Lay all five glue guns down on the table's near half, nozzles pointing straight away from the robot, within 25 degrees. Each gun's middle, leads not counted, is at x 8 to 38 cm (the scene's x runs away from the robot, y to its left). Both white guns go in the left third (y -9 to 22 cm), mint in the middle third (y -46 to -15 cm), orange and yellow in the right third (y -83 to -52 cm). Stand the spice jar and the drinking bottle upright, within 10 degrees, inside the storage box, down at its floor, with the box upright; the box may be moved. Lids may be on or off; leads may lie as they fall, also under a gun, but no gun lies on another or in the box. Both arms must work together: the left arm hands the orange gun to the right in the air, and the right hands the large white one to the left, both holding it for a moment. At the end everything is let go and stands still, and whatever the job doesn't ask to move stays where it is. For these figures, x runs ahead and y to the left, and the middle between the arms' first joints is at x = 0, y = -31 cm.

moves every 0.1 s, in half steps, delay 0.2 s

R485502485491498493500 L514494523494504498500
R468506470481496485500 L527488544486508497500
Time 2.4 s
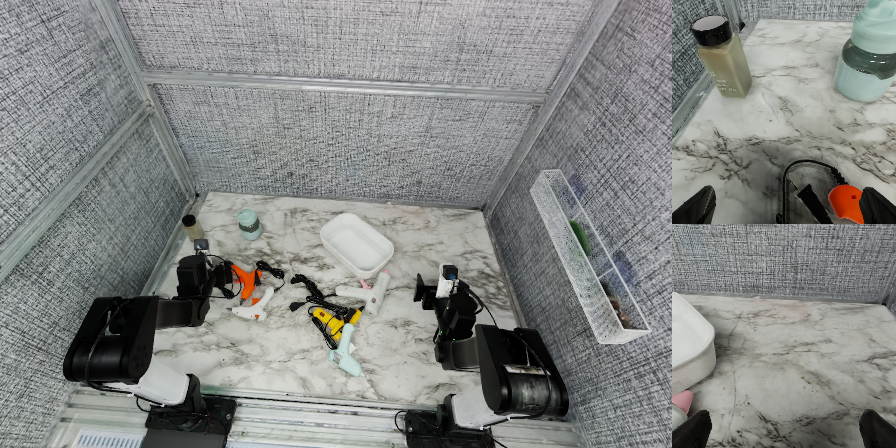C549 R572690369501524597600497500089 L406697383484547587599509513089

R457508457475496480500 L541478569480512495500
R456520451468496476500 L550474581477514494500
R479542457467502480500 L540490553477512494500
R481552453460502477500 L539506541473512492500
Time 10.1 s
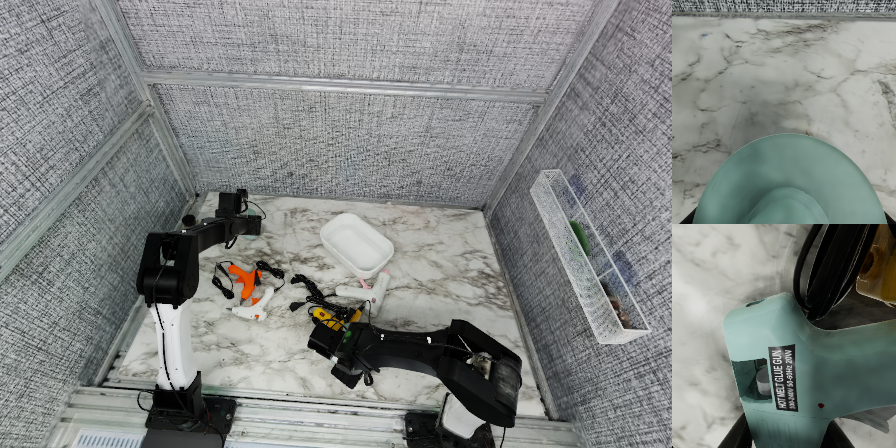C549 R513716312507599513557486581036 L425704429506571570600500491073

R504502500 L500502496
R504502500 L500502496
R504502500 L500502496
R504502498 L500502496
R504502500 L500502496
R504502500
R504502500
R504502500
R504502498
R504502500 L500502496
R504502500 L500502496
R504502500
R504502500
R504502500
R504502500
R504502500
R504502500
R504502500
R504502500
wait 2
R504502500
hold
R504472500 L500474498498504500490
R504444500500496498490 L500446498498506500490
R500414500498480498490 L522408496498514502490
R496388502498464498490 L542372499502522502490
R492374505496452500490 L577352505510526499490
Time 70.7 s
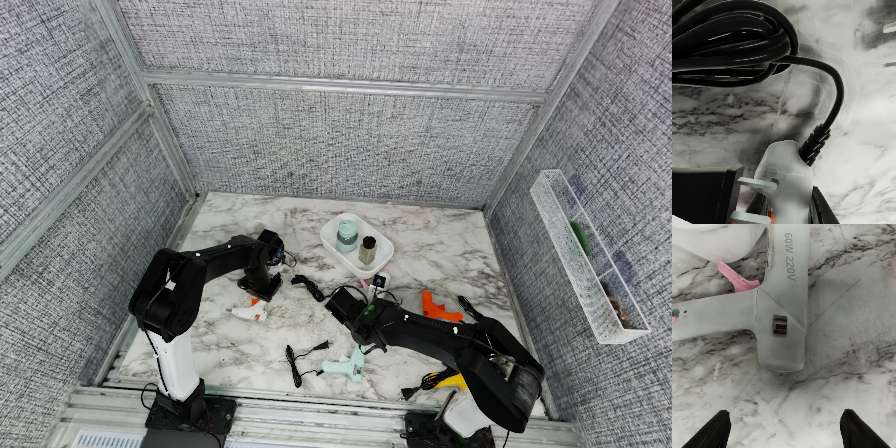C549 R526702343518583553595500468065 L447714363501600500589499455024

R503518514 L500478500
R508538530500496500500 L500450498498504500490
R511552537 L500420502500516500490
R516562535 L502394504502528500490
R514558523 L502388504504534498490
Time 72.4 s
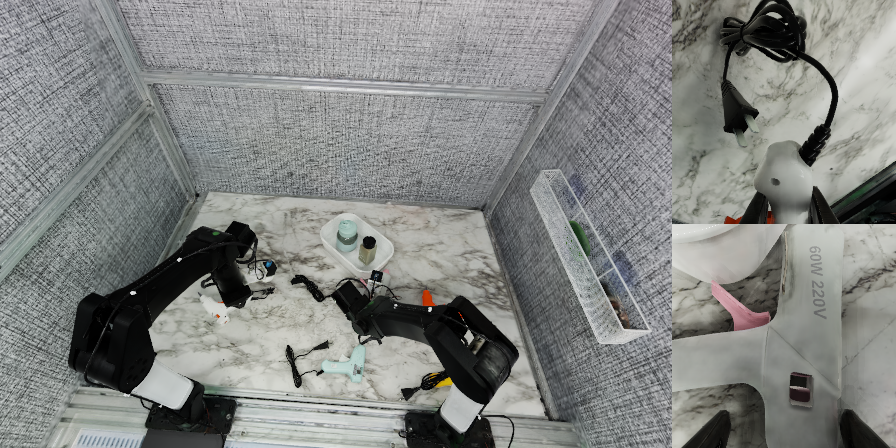C549 R526713354517581556596501471065 L436688345500600497550498413024

R511522487492500501500 L455486425502546500490
R507516489494500500500 L452494421502548500490
R505514490 L454504419502552500490
R505512492 L461506429500548500490
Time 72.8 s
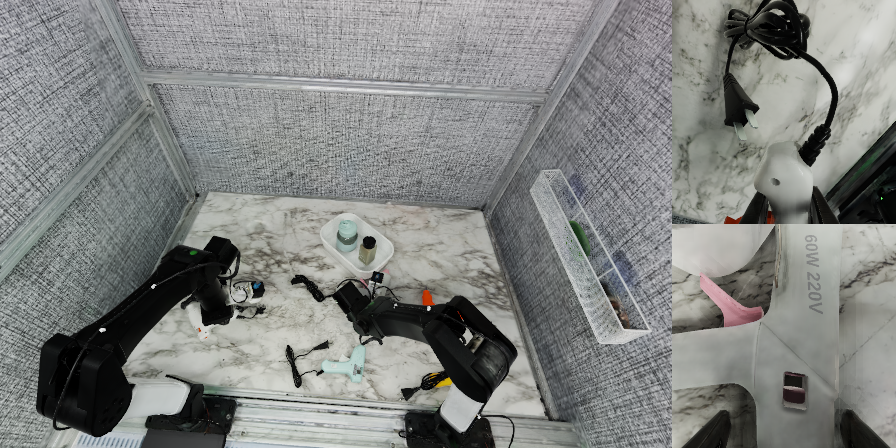C549 R527714354517582555596500471065 L429688334500600498533498405024

R504508494496500500460 L467520436500552500490
R502504498498500500460 L470534446500558500490
R500502500500500500460 L477560458500560500490
R502500500502502500460 L486566475504558500490
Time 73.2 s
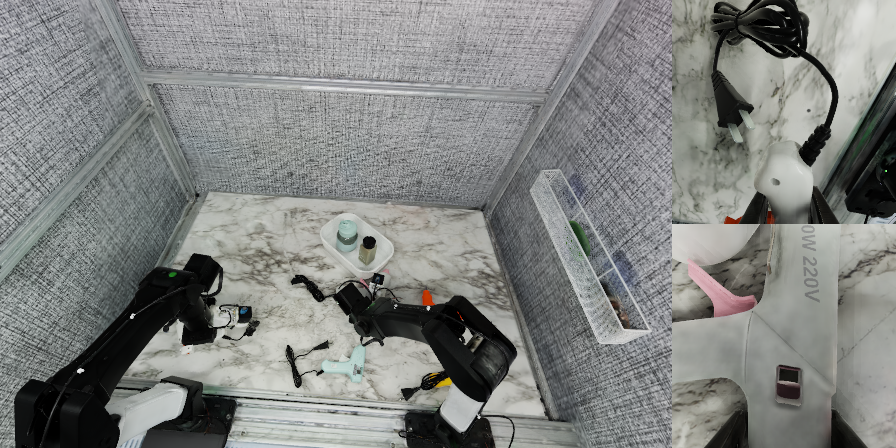C549 R528716353516583553596500471044 L422691324500600498513498401024

R504500500502502500460 L496552496508548497490
R504500500502500498460 L501544510510540497490
R504500500 L503536516512534497490
L503538514510530497490
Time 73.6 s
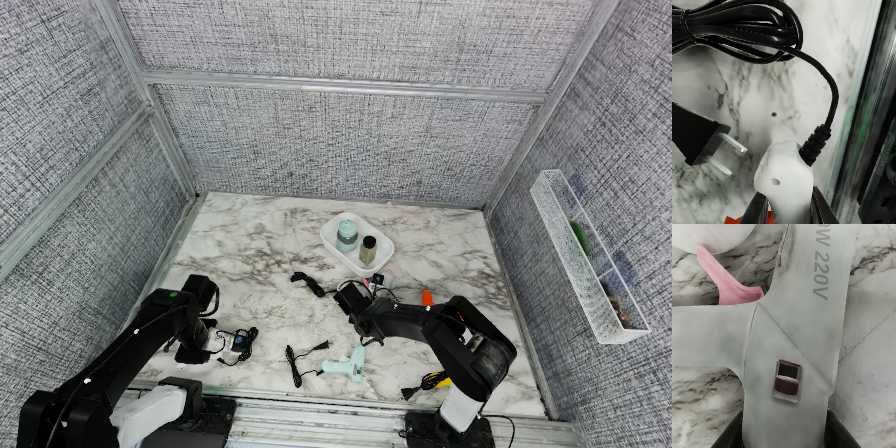C549 R528716353516584553596500471041 L419702317499600494491494401024

L503534512508526497490
L503526512508522497490
L503514512508516497490
L503510510508514497490
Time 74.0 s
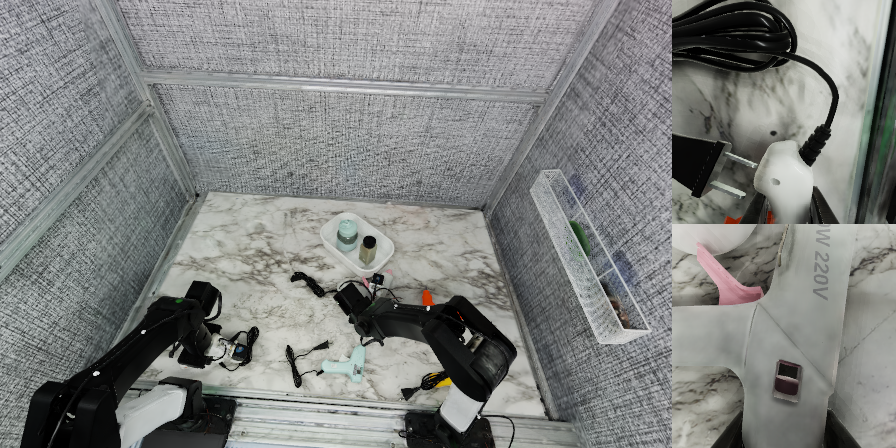C549 R528716353516583553596500471041 L419709318499600495479495402024

L503510508506512498490
L504512506506512498490
L504514504504510498490
L504514504504510498490
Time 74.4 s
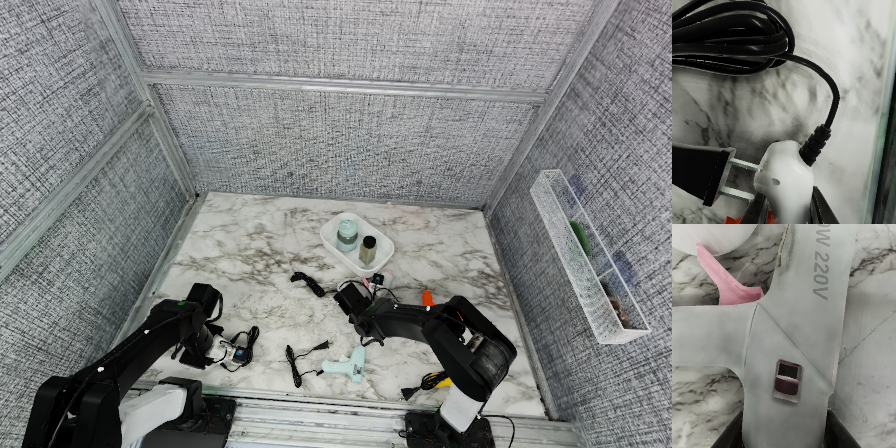C549 R528716353516583553596500471041 L420712318499600497475497403024

L504510504504510498490
L504504504504510498490
L504498502504508498490
L504498502504508498490
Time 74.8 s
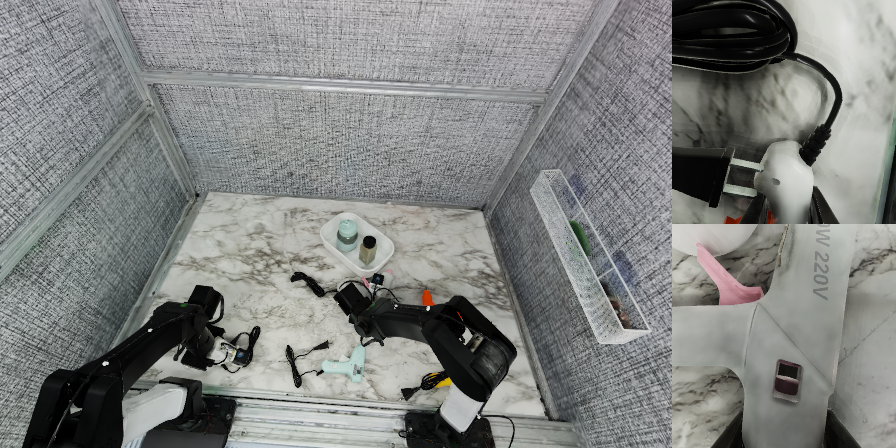C549 R528716353516583553596500471041 L420714319499600497473497404024

L504500502504508498490
L504498502504508498490
L504498502504506498490
hold
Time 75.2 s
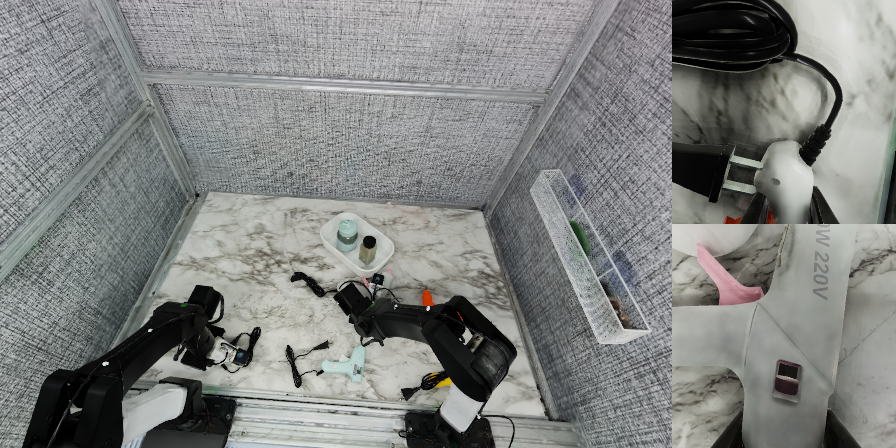C549 R528716353516583553596500471041 L420714319499600497472497404024

hold
hold
hold
hold
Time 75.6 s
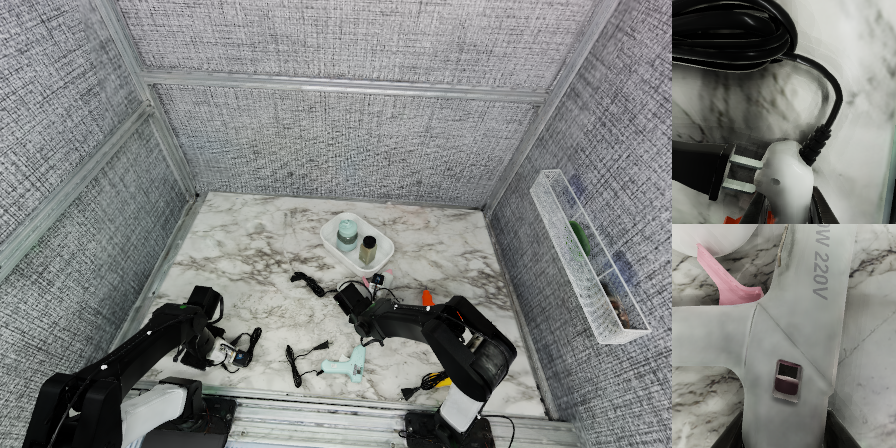C549 R528716353516583553596500471041 L420714319499600499470499405024

L502500498500498500525
L502500498500498500525
L500500498498498500522
hold
hold
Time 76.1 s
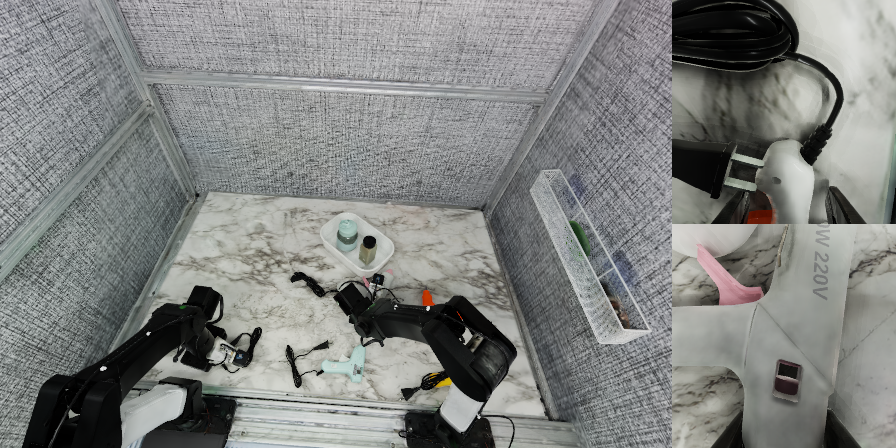C549 R528716353516583554596500471041 L420714319499600500470499405048

hold
R503480484 L500472498500498498500
R506462466 L500444498500496498500
R505434464498494502490 L502432504505488492500
R498408474498488506490 L505432508509480485500
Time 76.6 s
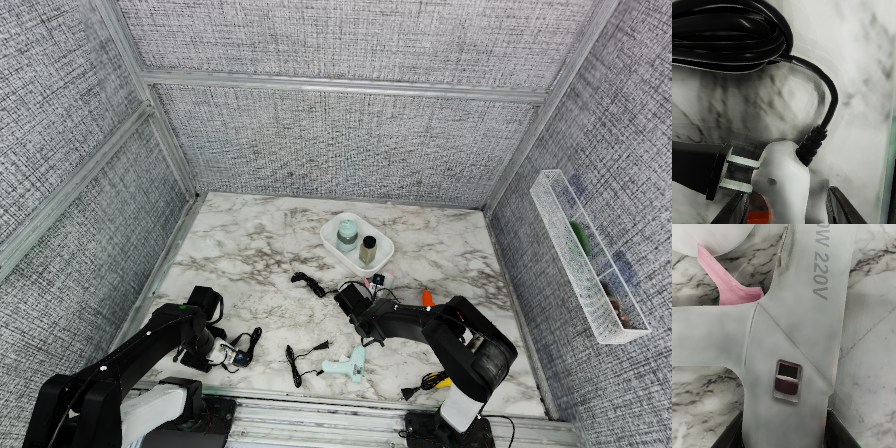C549 R529716352517583553596499471041 L420713318500600498470498405048

R489406493501486510490 L504452500505478484500
R476386506501476514490 L514446505505472480500
R465364516501466518490 L527432518506468474500
R437354522504456522490 L545408541510464469500
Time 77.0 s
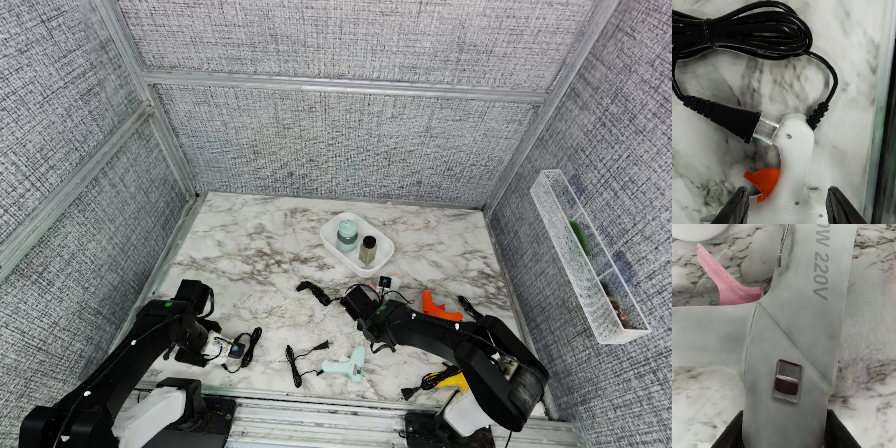C549 R533707344517586549597494476041 L420704320506600503478504402048

R417356524504452522490 L556394552512462467500
R397388519503452520490 L555404546508464467509
R389416514503458518490 L551420537504466470509
R386438510503462518490 L542438527500468472505
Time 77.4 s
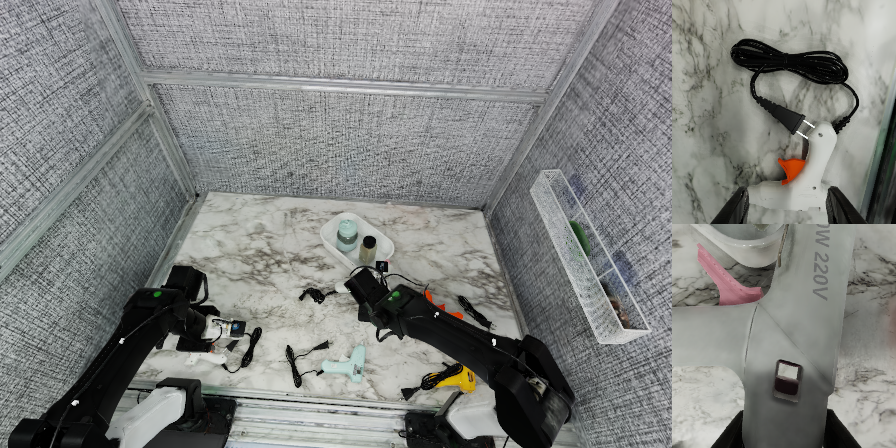C549 R528690345505587548600498493041 L426691326518598511495512401050

R380448510505466520490 L540438529502470472506
R379446515508468522490 L541434535504470470506
R379444519510470523490 L539434535504472472500
R373440521512470527490 L541432537504472472500
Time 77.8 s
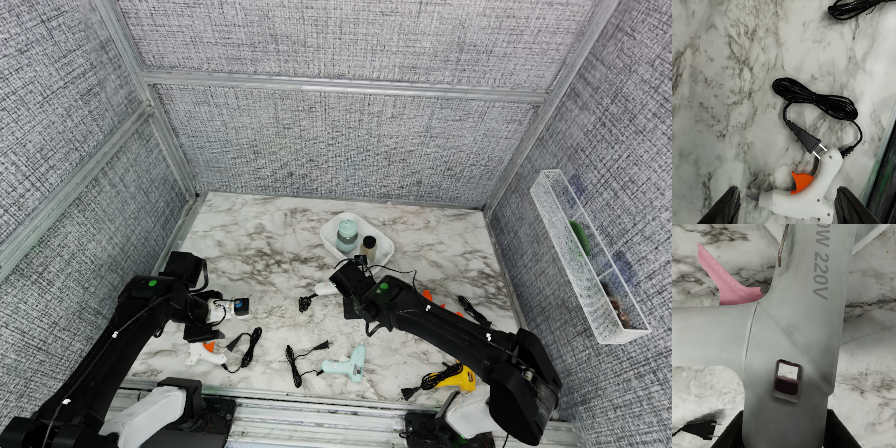C549 R517686344497589546600499509041 L431683330527595515510512401059

R371438523514470527490 L543430539504472470500
R375436523514472529490 L541434537504474472500
R375434523514472531490 L539434539504474470500
R381434524514476531490 L539436539504476472500
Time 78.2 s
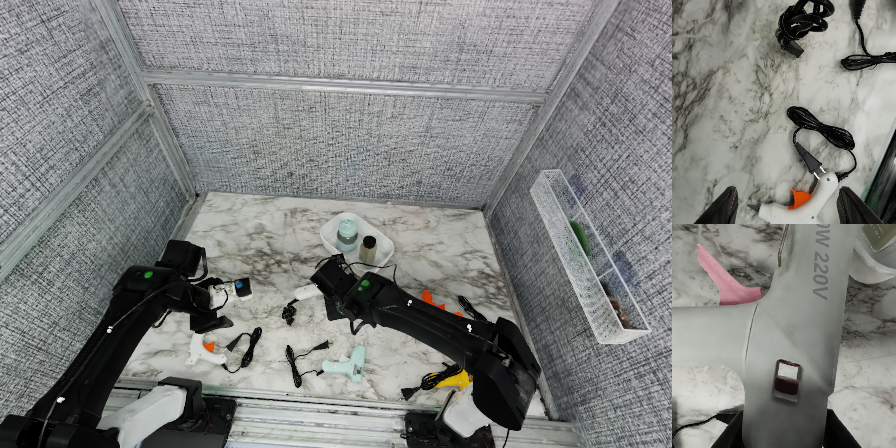C549 R503685344489590543597500525041 L436674334538591520527510404062

R385432524516478531490 L535436542506478472500
R393434524516480531490 L531442538508482475500
R407436523514484531490 L526448534509486479500
R417436524514488531490 L524454532509488481500
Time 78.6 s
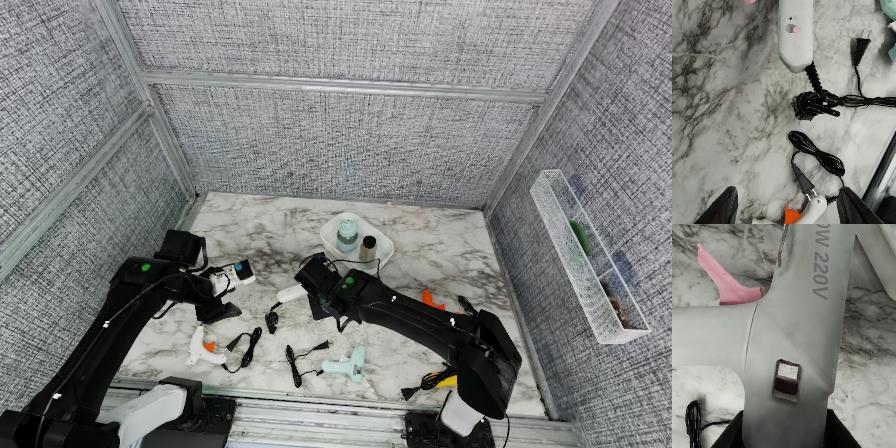C549 R493683344484589542594501534041 L441667338545586523539504408062

R423438523514490531490 L522456531509490483500
R425438521514490531490 L520458531511492485500
R425438521514490531490 L518458529511494487500
R423436523514490531490 L518458529511494487500
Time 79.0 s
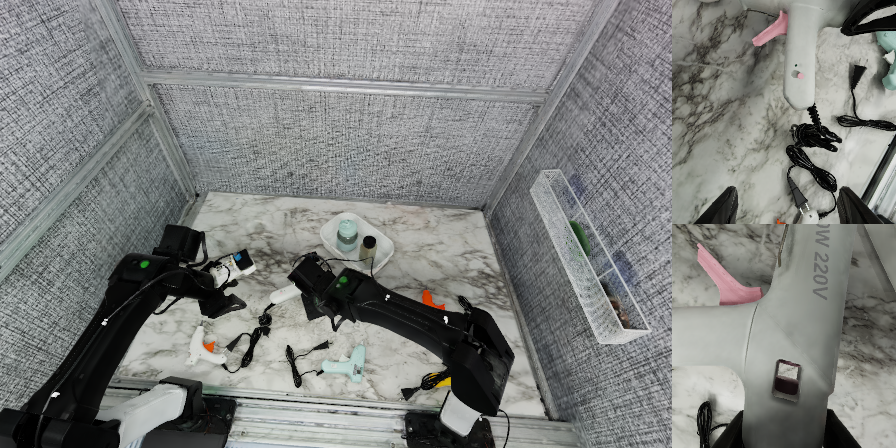C549 R490683344482589541592501538041 L443664340550583525545500411062

R423436523514490533490 L516460529511494489500
R425436523514492533490 L516462527511494489500
R429436521514492531490 L512466525511496491500
R433438521512494531490 L510470523514498493500
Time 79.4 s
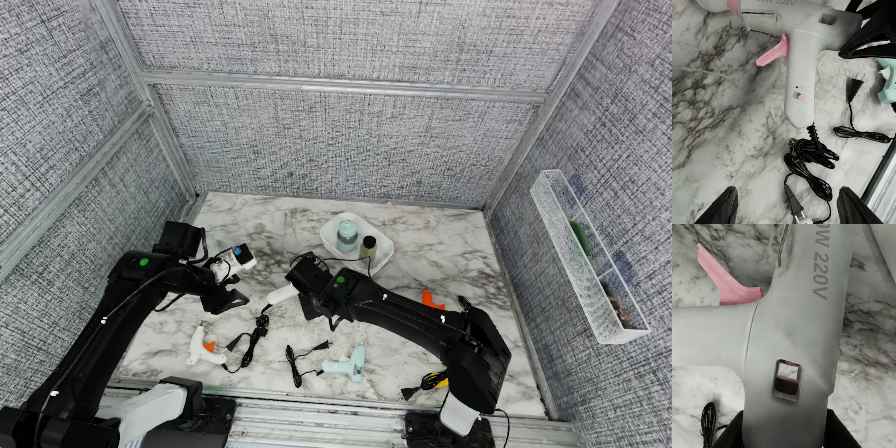C549 R488683344480589541592502540041 L445662341552581526548498412062

R435438523512494531490 L508472522514500495500
R437438522512494531490 L508474522514500495500
R437438522512494531490 L507474520514502497500
R443444522514496527490 L507474520514502497500
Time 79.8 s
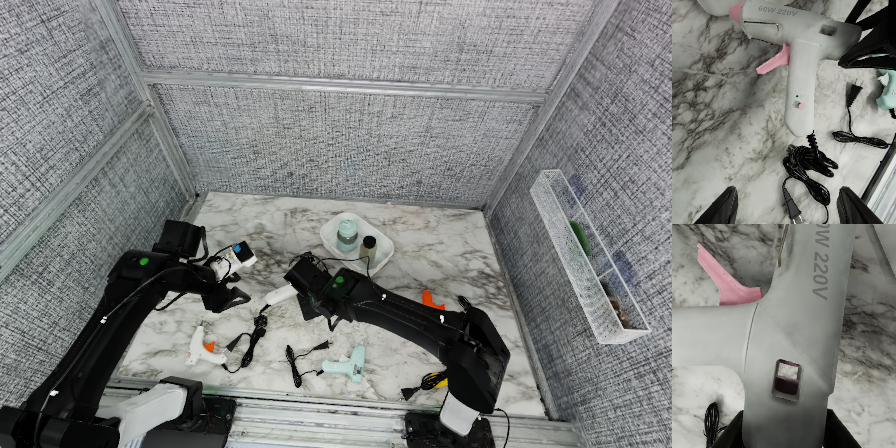C549 R487682344479589541591502541041 L445661341553580527549497413062

R455458517512496521490 L505478518512502497500
R473476510507498514490 L503486512508500497500
R484488507505498508490 L500494506
R494494504
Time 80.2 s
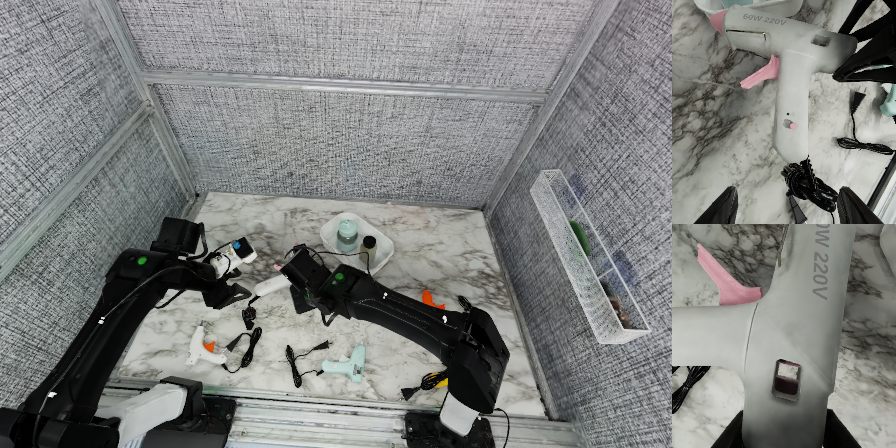C549 R481676346470584544590510543041 L446658343554578531549500413062

R496496504
hold
hold
hold
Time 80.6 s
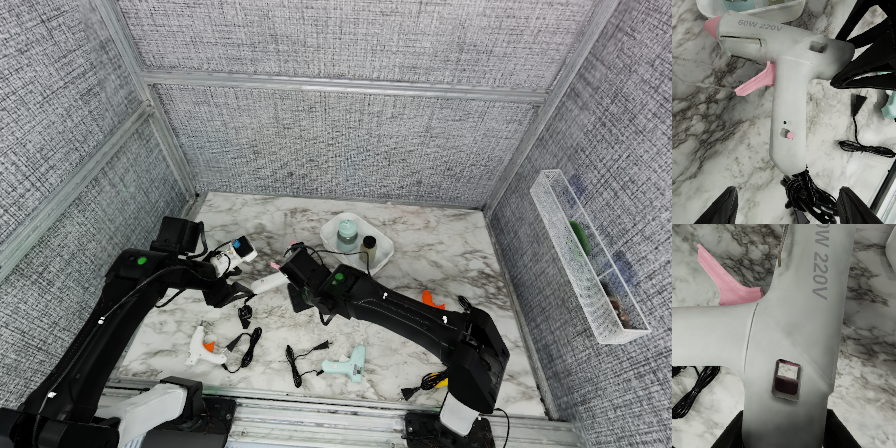C549 R479675347467583545589511544041 L446658344555578531549501413062

hold
L517522509
L531538516
L531544518
L521554519496494504500
L514550523498492504500
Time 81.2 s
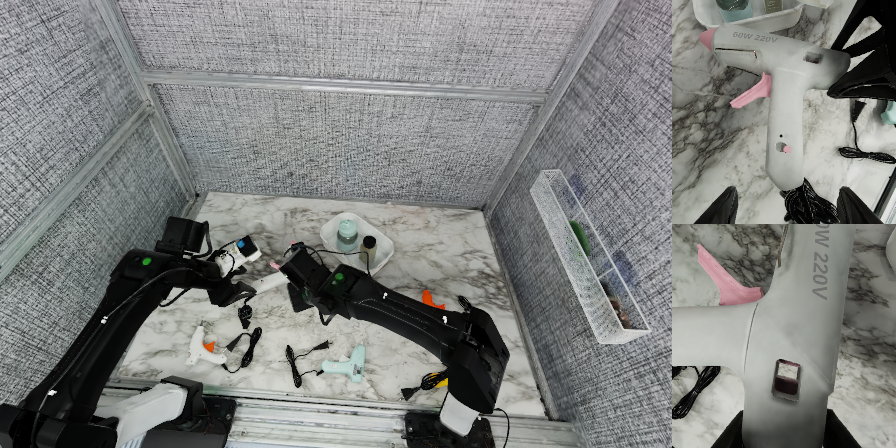C549 R479675347467583545589511544041 L450659345556576531547501412062

L514548521500494504500
L511546519498494506500
L507538516500494506500
L503534512500494506500
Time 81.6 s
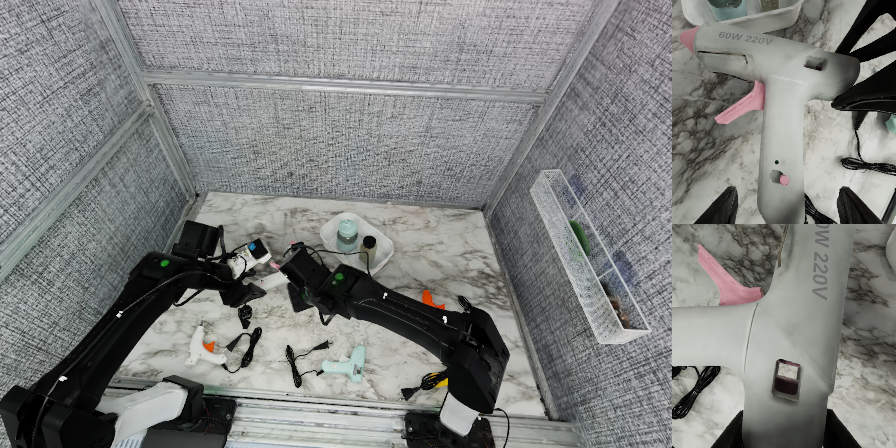C549 R479675347467583545589511544041 L454664347557576530547500412062

L501534510498494506500
L501536508498494506500
L503538508498496506500
L502538506496496506500
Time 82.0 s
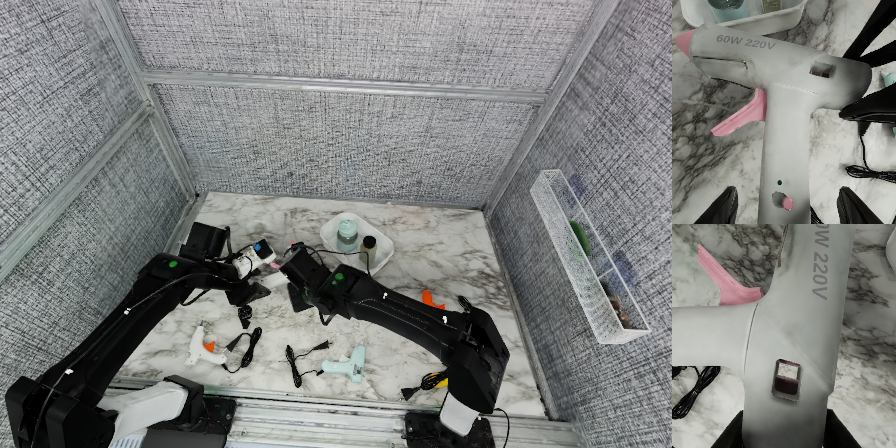C549 R479675347467583545589511544041 L456666349557576531548501412062

L498532506496496506500
L496528504498496506500
L494524500498496506500
L492524499498496506500
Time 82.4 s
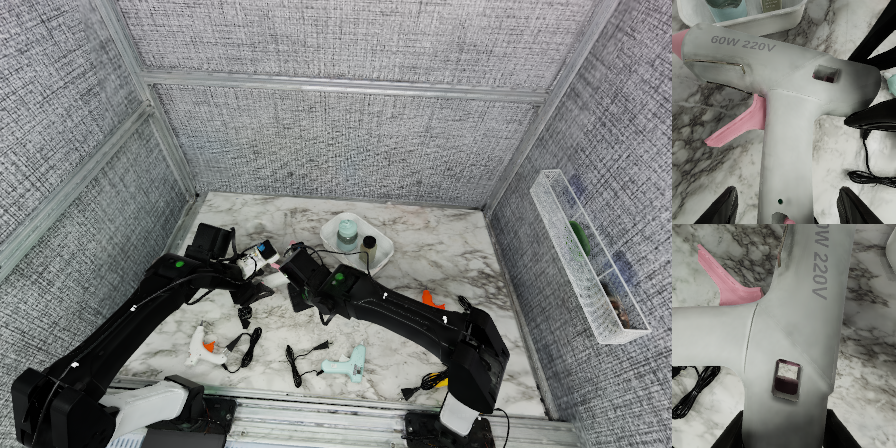C549 R479675347467583545589511544041 L457668350557576531548501412062

L492524497496496506460
L492524497496496506460
L494520496496496506460
L492516499498496506468
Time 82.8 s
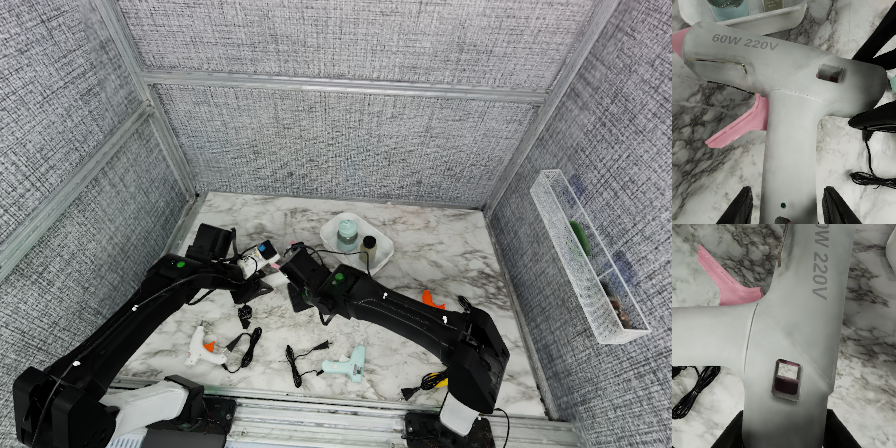C549 R479675347467583545589511544041 L457669350557576531548501412038

L492514499498496506468
L490512499498498506468
L490512499498498506490
L490510499498498506490
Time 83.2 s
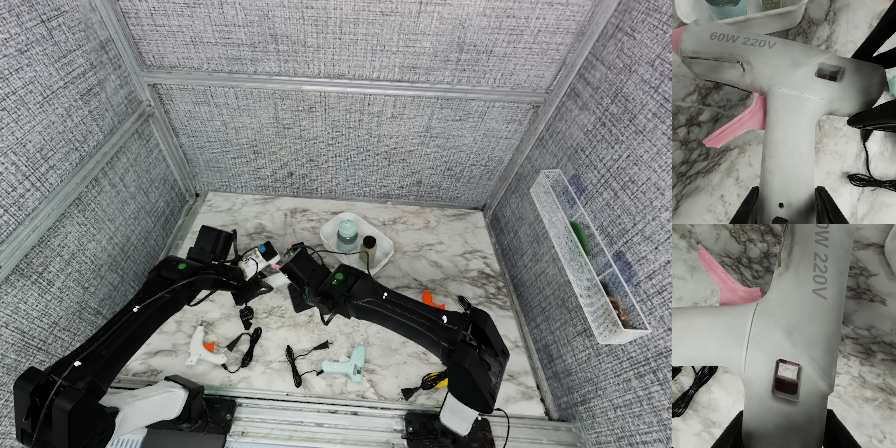C549 R479676347468583545589510544041 L458670350557576531548500412033

L490510499498498506490
L490510499498498506490
R498496500 L490510499498498506490
R498496500 L492508499498498506490
R498496500 L492508499498498506490
R498496500 L492508499498498506490
R498496500500502502523 L492508499498498506490
R498496500500502502523 L492508499
R498496500500502502521 L492508499
R511510491496500494500 L516478503503506488490
R519522485491498489500 L535452516512508477490
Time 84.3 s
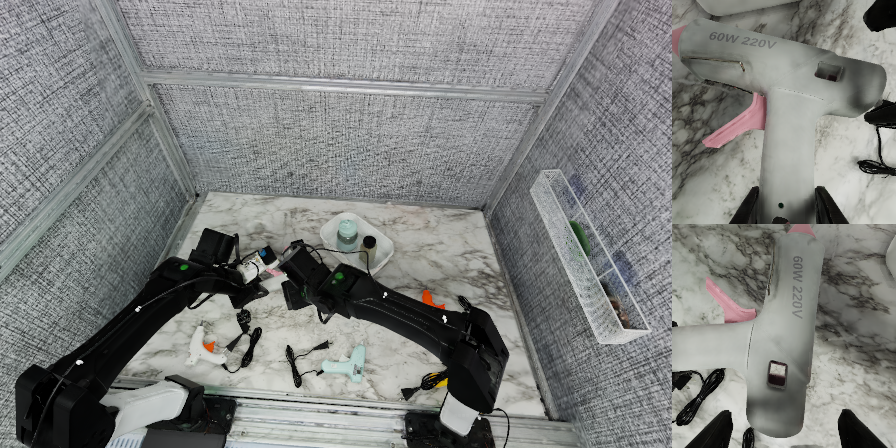C549 R477673349465580548589513543062 L453676348547583530552502415033

R521522482491498489500 L539448517514510475490
R526506474493498488500 L539450515514510475490
R530488468493498490500 L535454512512508475490
R531466462496498494500 L528462504509508479490
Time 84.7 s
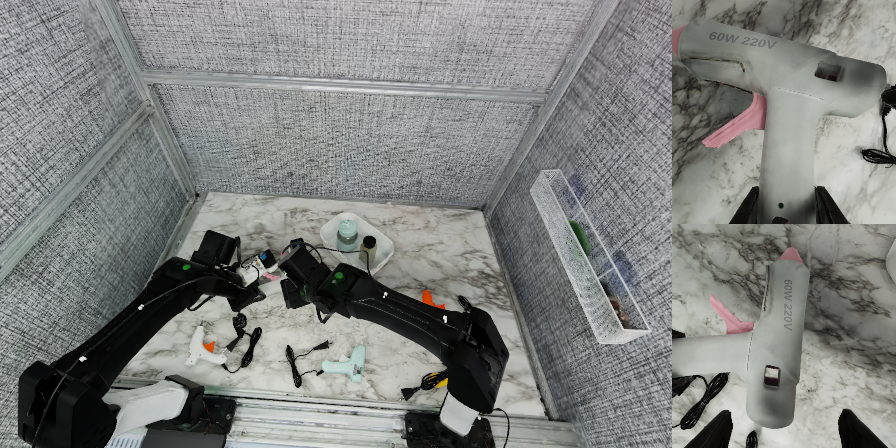C549 R477673348465580548589514543063 L452677348545584530552502415033

R533452462 L522474498503506486490
R526448470498500496512 L488486503499508490490
R521448479498502496512 L455496509498508494490
R515464489498502494513 L427506523496508496490
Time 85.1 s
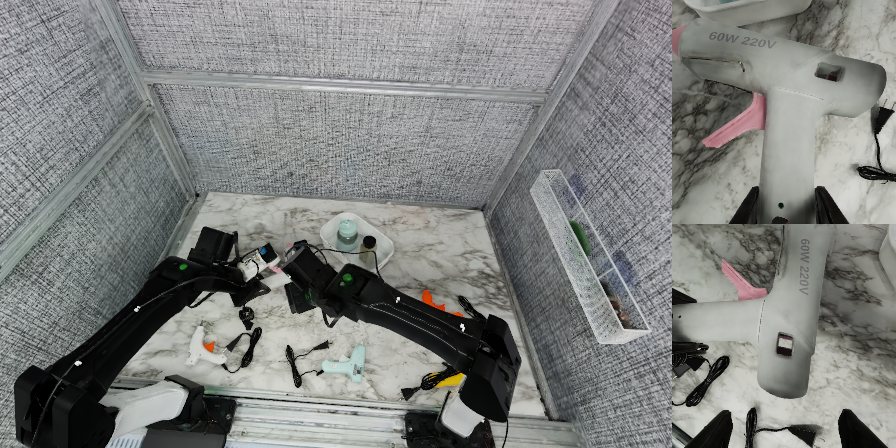C549 R481667343465581546589513544065 L456672350553578533550503413033

R515482491495502492507 L422516526494512500490
R514492493495502492500 L430524525490518501490
R512496495495500492505 L436526525490520499490
R508498497498500494505 L440524524490520497490
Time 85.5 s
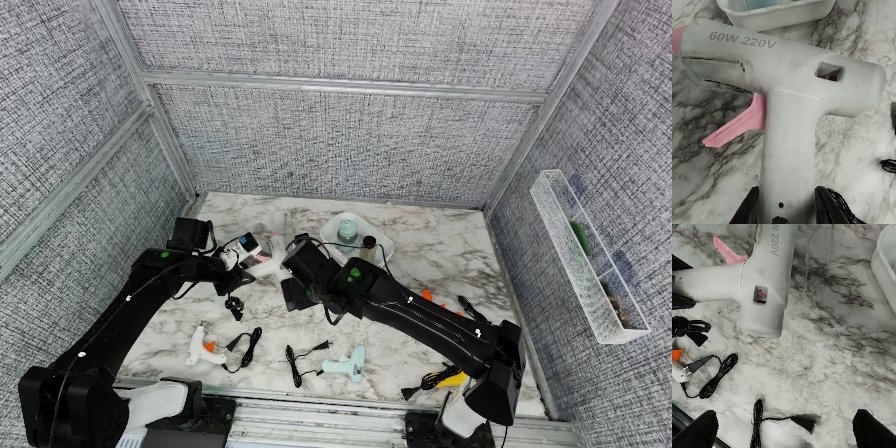C549 R482659342465581547589513544081 L444669357554576536551504414033

R506500500498500494500 L442522526490520497490
R506504500498500494500 L465520509490518495490
R504504500 L467520508488518495490
R502504500 L465522511487516493490
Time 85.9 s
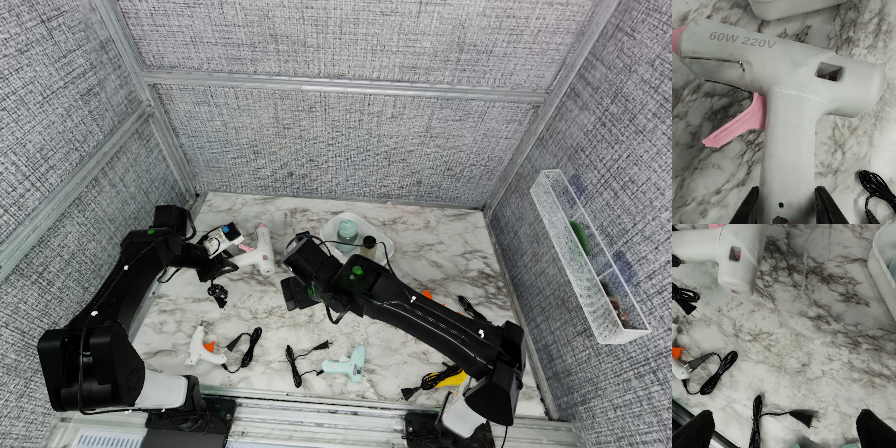C549 R483658341465581546589513544085 L432670367555576534547506412033

R502504500 L452522525485514491490
R502506502 L465526511485512491490
R502508502 L467526508483512489490
R502510502 L466524506481514487490
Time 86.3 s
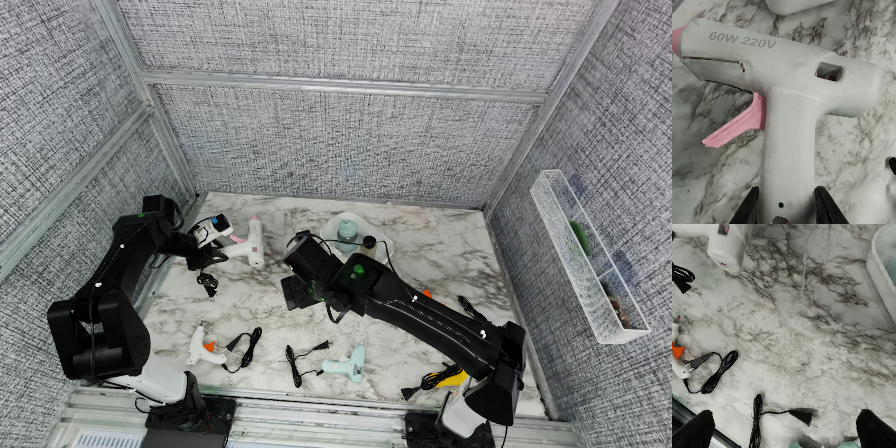C549 R483657341465581546589513544085 L423671375555576533543508410033

R500508502 L455522521481512487490
R500508502 L468524506481510487490
R500510502 L472526500481512485490
R500514502 L472526500479512483490
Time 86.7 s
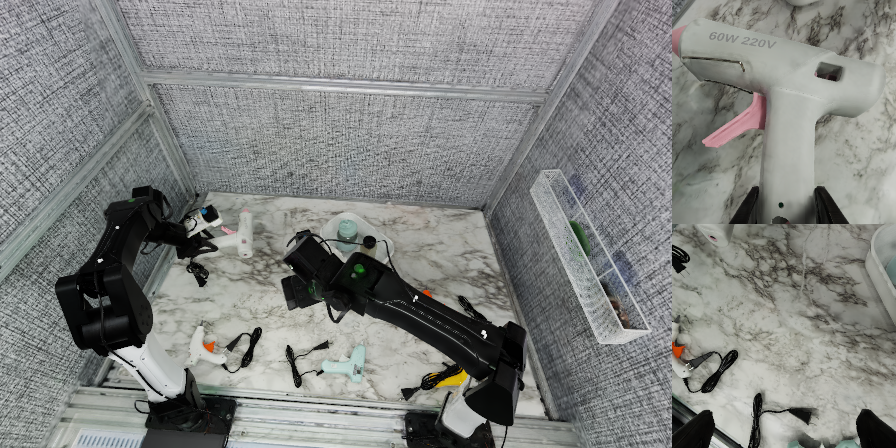C549 R483656341466582546589513544085 L414672383556576532539510408033

R498512502 L463526511479512483490
R498512502 L466556496479516481490
R498508502 L478582471479520479490
R500504502 L501578454474518478490
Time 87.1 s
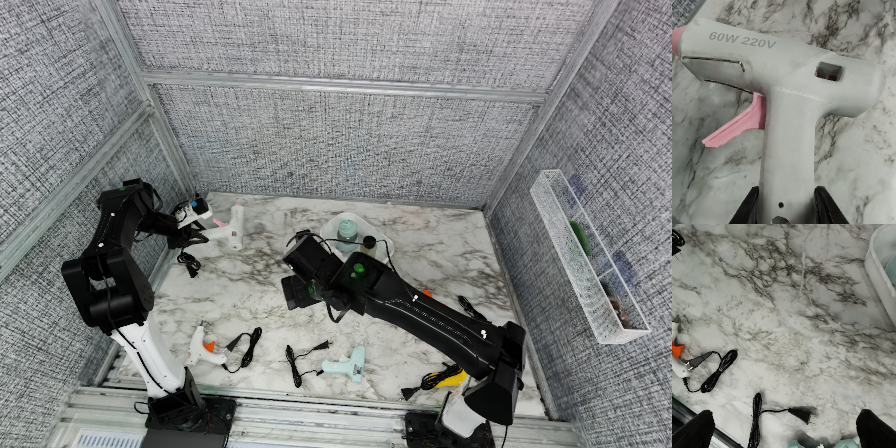C549 R483656341466582546589512544085 L405673391557576531535512407033

L527572434476516478490
L550568416478514477490
L560564408478512477490
L562558405483510483490
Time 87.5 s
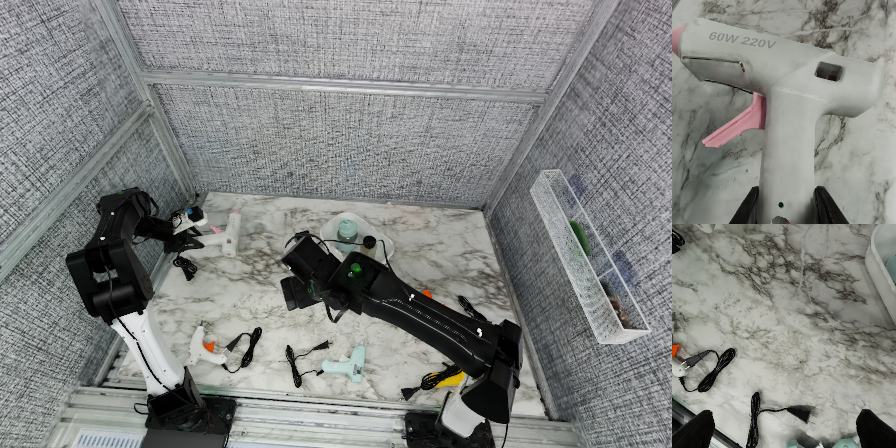C549 R483658341467583546589511543085 L402683391560576525528509405033

L560554412487510487490
L564560409487510487490
L562572413487512487490
L558578418487510489490
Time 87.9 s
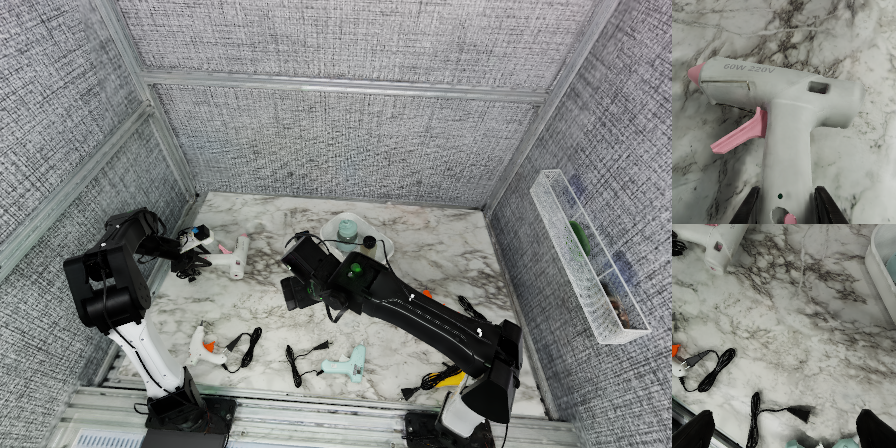C549 R483658341467583546589511543085 L408690380565573521525506403033

L551574426489508489490
L542546439489506489490
L535536451491506489490
L529534454489506489490
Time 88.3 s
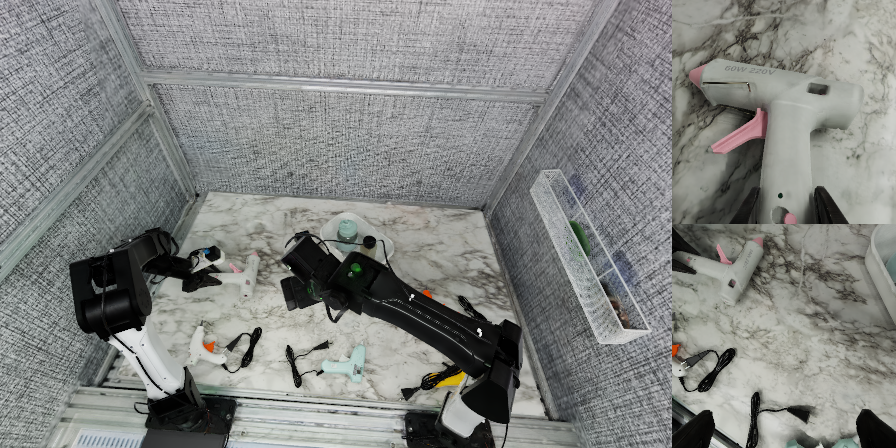C549 R483658341467583546589511544085 L414701372566573518521504402033

L532542448485506487490
L532544442479506487490
L532546438475504490490
L528544438473504492490
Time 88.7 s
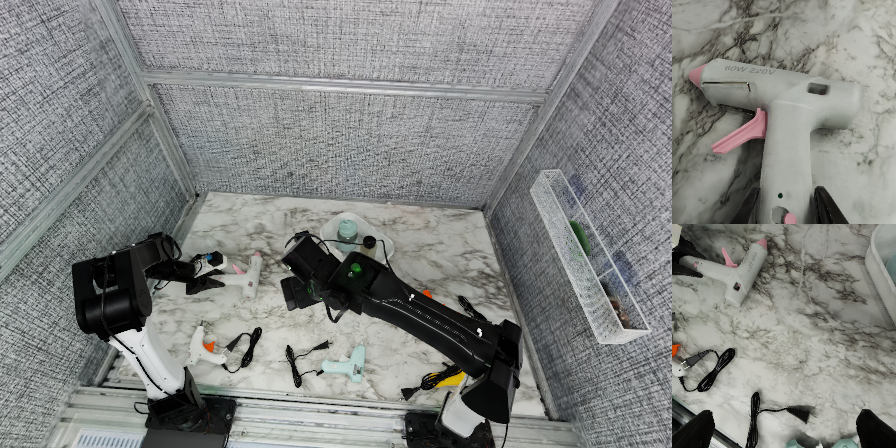C549 R483658341467583546589511544085 L416704373567571522520511403033

L526550438472504494490
L522554438472506496490
L520560438472506496490
L520564436470506496490
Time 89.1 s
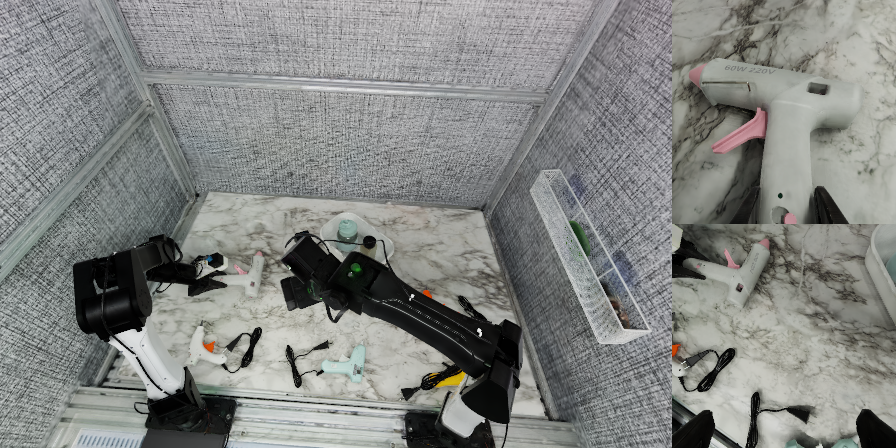C549 R483658341467583546589511544085 L417704372569568523520512403033

L519568434468506498490
L517566435468506498490
L515564433468506500490
L513564433466506502490
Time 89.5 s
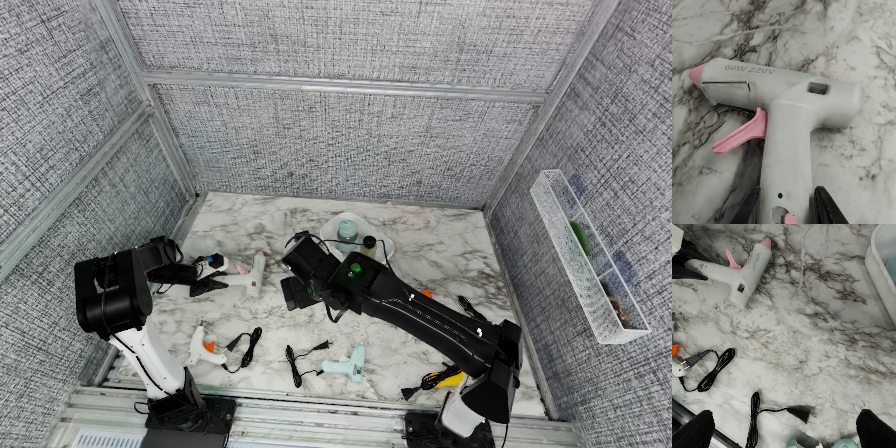C549 R483658341467583546589511544085 L418705373571566524520513403033

L513562433466506502490
L513562433466506504490
L513562433466506504490
L510558437468506504490
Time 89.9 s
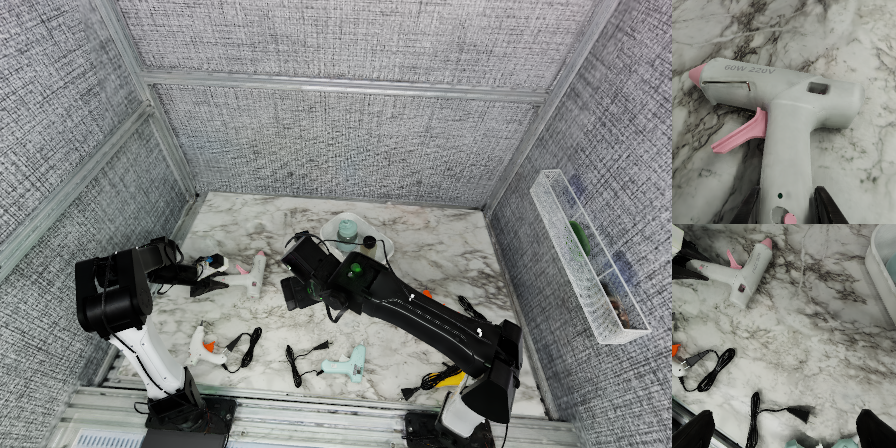C549 R483658341467583546589511544085 L418705373572565524520513403033

L506554441470506508490
L504548448472506508490
L501538454477506510490
L501534458479506510490
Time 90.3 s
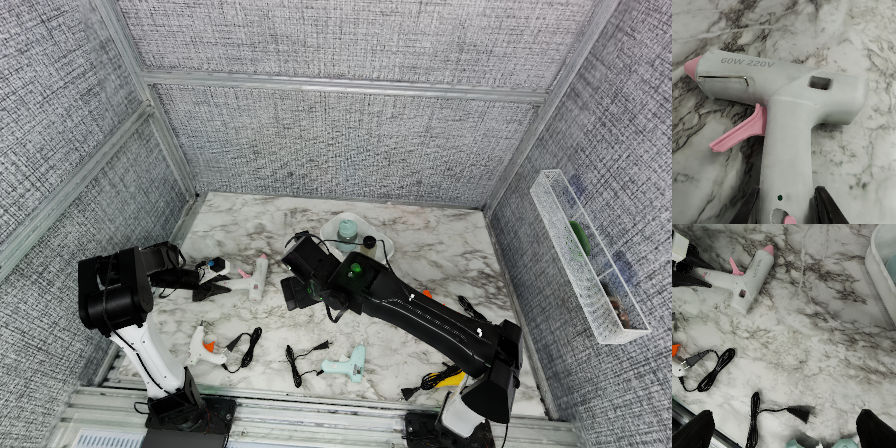C549 R483658341467583546589511544085 L419708370574564521521508402033

L499530462481504509490
L498524466483504509490
L496516474486502507490
L497508484490500503490
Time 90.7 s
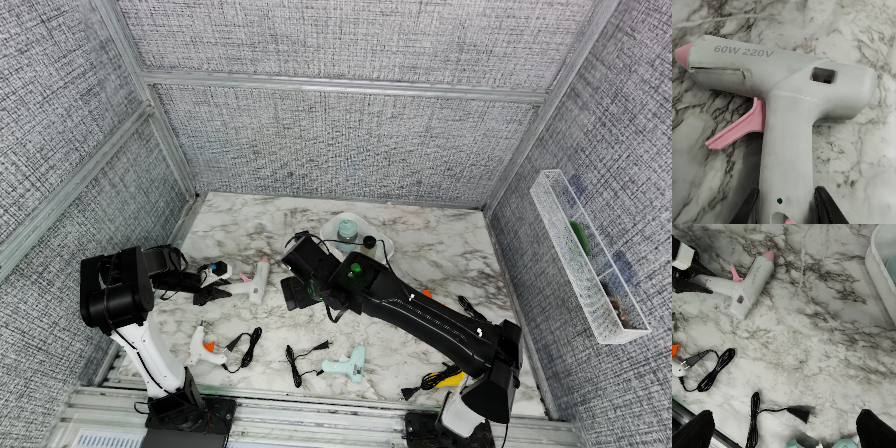C549 R483658341467583546589511544085 L420711367573567516518505402033

L497504490492498501490
L497504492494498500490
L498502494494496500490
L498502496494496500490
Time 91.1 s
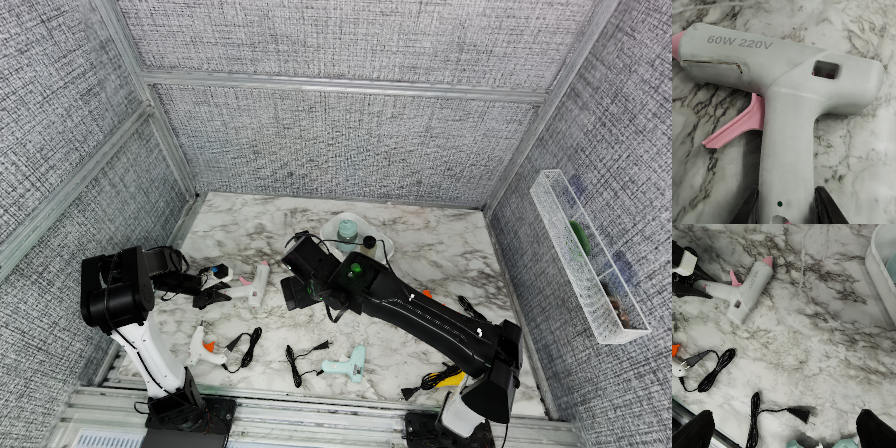C549 R483657341467583546589511544085 L420712366572568514516502401033

L498502496
hold
L498502496496498500526
L498502498496498500526
L498500498496496500523
L505482518507494491500
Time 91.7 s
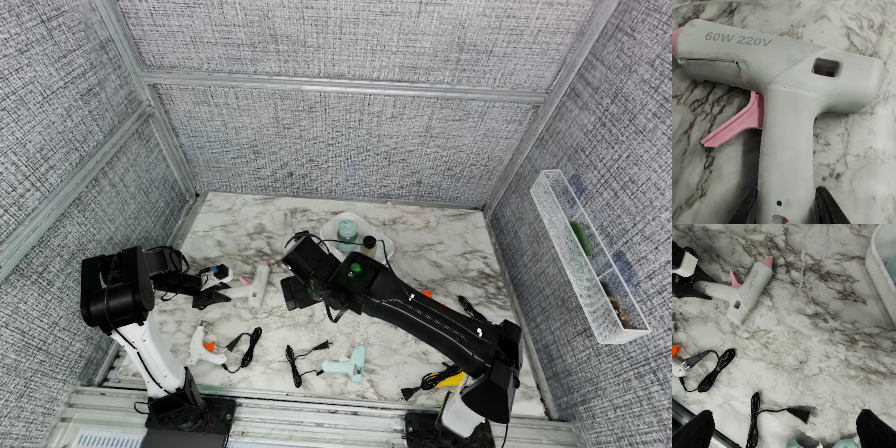C549 R483657341467583546589511544085 L419714364570571511516500401045

L505482518507494491500
L505482518507496491500
L485462513507496491500
L463442509507496491500
L436408506509496491500
L419380512515496491500
